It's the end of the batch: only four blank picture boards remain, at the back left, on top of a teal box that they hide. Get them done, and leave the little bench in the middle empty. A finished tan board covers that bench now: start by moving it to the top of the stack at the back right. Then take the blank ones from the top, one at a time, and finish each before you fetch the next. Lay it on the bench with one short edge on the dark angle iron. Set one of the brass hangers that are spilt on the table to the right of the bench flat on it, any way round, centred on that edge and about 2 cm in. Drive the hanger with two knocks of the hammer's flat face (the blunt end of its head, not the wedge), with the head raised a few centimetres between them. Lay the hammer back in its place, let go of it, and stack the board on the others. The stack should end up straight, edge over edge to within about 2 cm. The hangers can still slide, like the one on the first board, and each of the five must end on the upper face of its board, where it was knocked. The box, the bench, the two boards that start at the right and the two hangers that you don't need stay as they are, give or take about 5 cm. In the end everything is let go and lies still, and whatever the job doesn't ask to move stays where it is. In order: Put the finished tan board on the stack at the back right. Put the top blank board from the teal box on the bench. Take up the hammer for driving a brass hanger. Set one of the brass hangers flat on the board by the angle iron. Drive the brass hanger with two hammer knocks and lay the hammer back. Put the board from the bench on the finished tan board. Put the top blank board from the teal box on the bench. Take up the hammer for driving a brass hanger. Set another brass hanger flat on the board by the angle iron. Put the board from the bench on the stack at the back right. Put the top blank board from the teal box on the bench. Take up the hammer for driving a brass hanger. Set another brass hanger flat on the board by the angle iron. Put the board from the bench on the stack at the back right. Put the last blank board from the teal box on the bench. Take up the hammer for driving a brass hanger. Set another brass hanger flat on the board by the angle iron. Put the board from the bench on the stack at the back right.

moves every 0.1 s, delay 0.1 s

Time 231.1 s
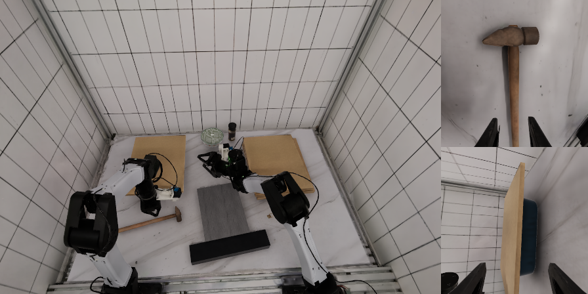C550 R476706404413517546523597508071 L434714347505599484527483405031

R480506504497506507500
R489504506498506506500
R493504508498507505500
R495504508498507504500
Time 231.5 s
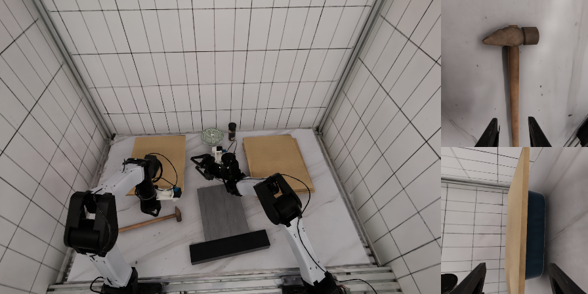C550 R469707402411513544517598506071 L434714347505599484527483405031

R493504507498506504500
R491505505498506504500
R491507505497506504500
R492508505497506503500
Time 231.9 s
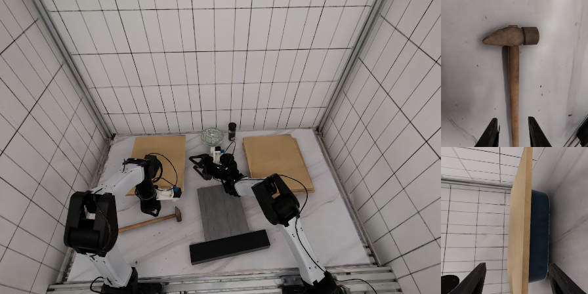C550 R466707402411510544514599506071 L434714347505599484527483405031

R494507506497506503500
R497506507498506502500
R499505507498506502500
R501505507498507502500
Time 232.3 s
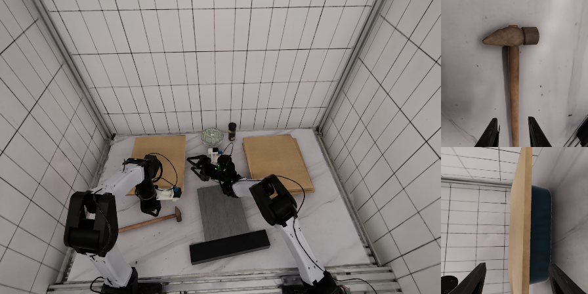C550 R464708401410509543513599505071 L434714347505599484527483405031

R501506507498507501500
R501506507498507501500
R501507507498506501500
R501506506498505501500
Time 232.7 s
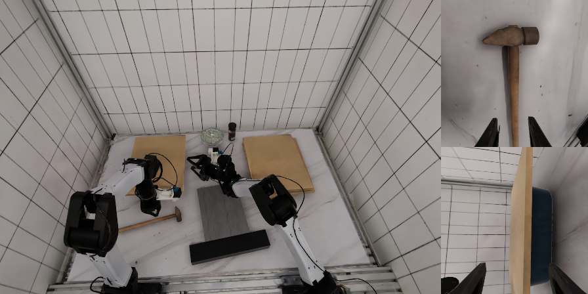C550 R464708402411509545512599504071 L434714347505599484527483405031

R501504505499504500500
R501500503500503500500
R501498502
R500497501
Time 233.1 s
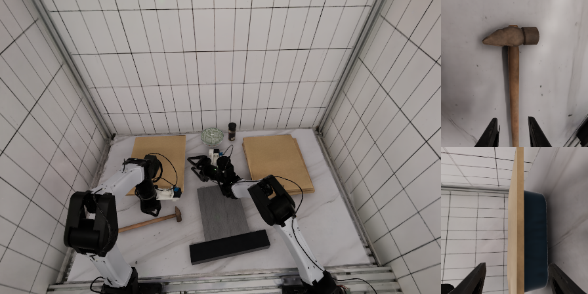C550 R465710403413510548512599502071 L434714347505599484527483405031

R500498500
R500498499
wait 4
R495501499 L496500498
R491503499 L491500496
R484505502 L479500490
R479509505 L469500484
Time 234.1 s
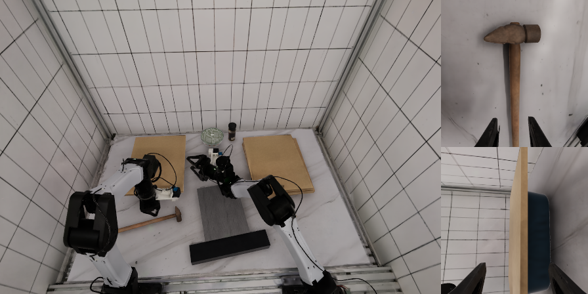C550 R463708403413508548511599504071 L432714347505599484528483406031

R478514508 L462499480
R479518511496501498500 L459496481502503501500
R487519509495501497500 L471496486503505501500
R488519510495502497500 L470498485502505502500
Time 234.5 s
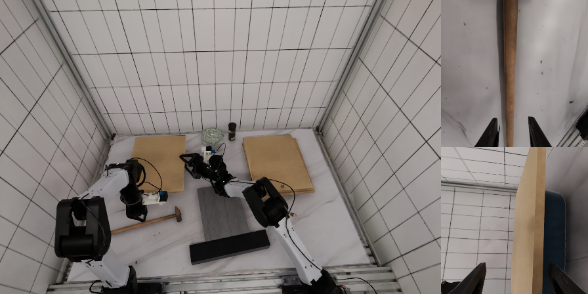C550 R455707405412504547509599507071 L421715342506598483532482407031

R487519511495502497500 L467499483501506501500
R488518510495502497500 L473499486501505501500
R490519507494501497460 L469498485502504502500
R492520504494501496460 L468498483502505502500
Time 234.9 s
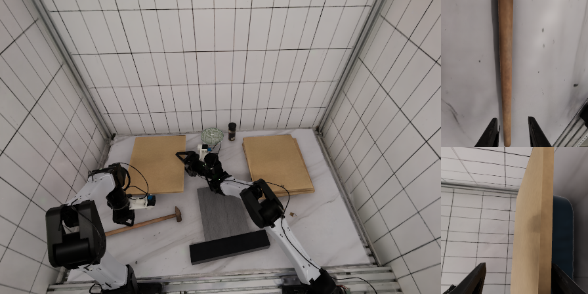C550 R450708408412504547509599507053 L410715337506598483531482407031

R495518504495501497460 L474498485502505501500
R497509503497501498467 L469498484501504502500
R498504502498501499477 L467498484501506502500
R500505502499501498489 L474499486501505502500
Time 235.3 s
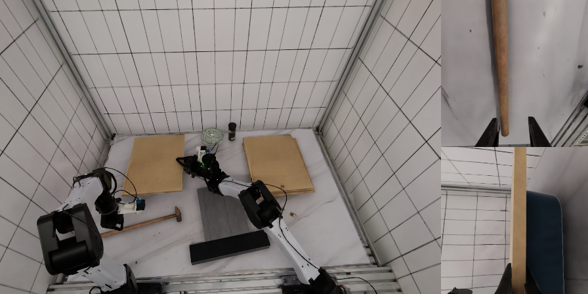C550 R449709409412505547508600503010 L401715333506598484531482406031

R502512502500501495490 L477499486501505502500
R502512502500501495490 L482498489501505501500
R502511502500501495490 L488498491501505501500
R502511501500501496490 L492498494501504502500
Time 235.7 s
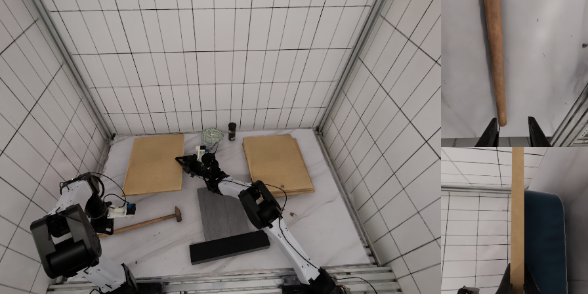C550 R449709409412506547508600502010 L394715329506598484530483406031

R502511501500501496490 L498498497501504502500
R502511501500501496490 L499498498501503502500
R502496501503500499490 L500498498
R501480502505500502490 L500498498
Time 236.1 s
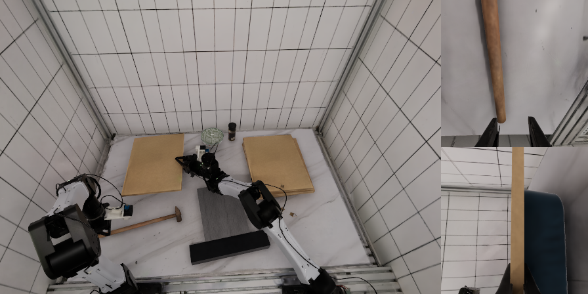C550 R449709409412506547508600502010 L393715329506598484529483406031

R501473502506500504490 L500499498
R502459501508500506490 L500499498
R503444500510500509490
R503430499511500512490
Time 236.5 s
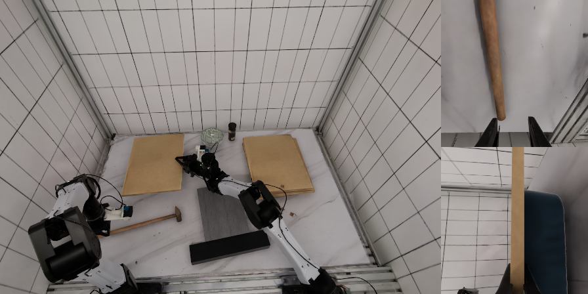C550 R449709409412506547508600503010 L393714328504599484528484405031

R505416497512500514490
R505416497512500514490
R504417497512499514490
R503419497512499515490
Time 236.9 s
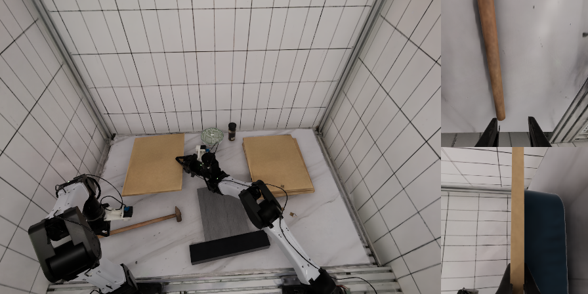C550 R449709409412507548509600503010 L393714328504599484528484405031

R502419497512499515490
R502419497512499515490
R502419497512499515490
R502421497512499515490
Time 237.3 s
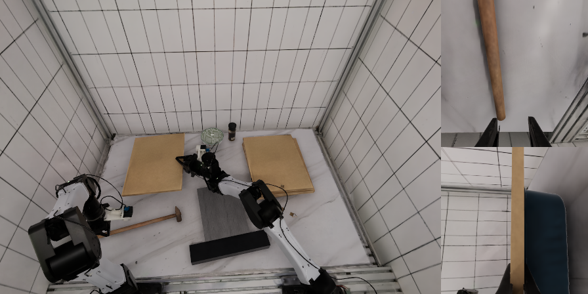C550 R449709409413507548509600503010 L393714328504599484528484405031

R501422497512498516490
R500424497512498516490
R499428497512498516490
R501416496514499518490
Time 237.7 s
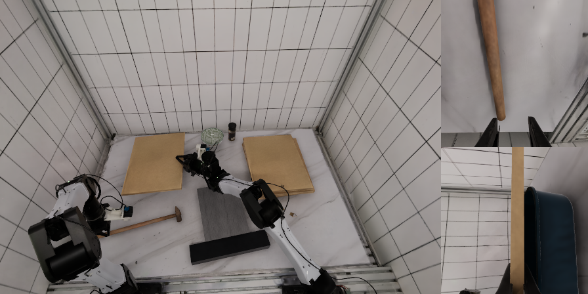C550 R450706409413507548509600501010 L393714328504599484527484405031

R502425496514499516490
R502436496513499514490
R508454494511498512490
R514470493507498509490
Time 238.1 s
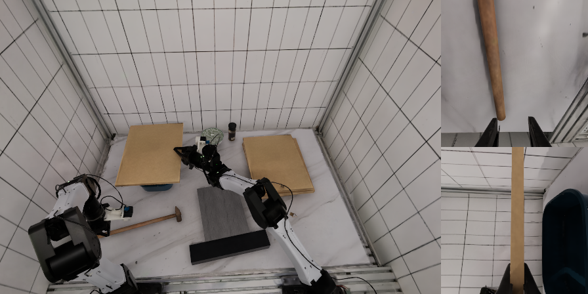C550 R450690409413498548501600505010 L393714328504599484527484405031

R526485488504497505490
R536492488503498503490
R544491488504498502490
R545486489507498503490
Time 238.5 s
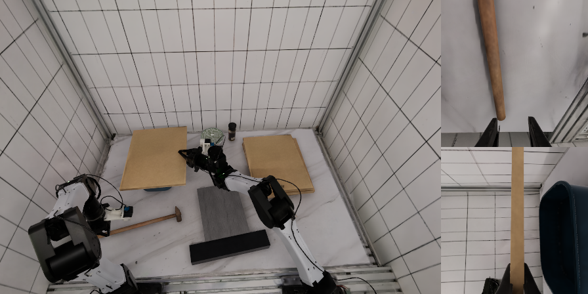C550 R457693404411504546504600498010 L393714328504599484527484405031

R541481488509497504490
R539479486511495504490
R536481483512494504490
R534484481512493503490
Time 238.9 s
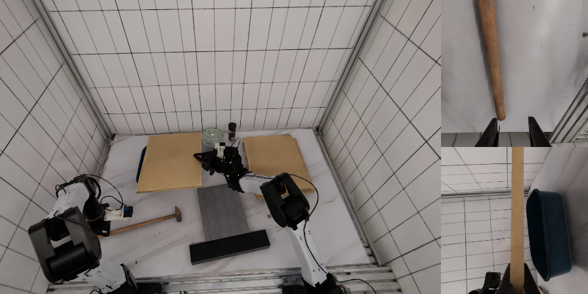C550 R473695402412510547507599492010 L393714328504599484527484405031

R535488480511492502490 L504501501
R536491480510492501490 L507501503
R536494481509492500490 L509500504
R537496481509493500490 L515500507
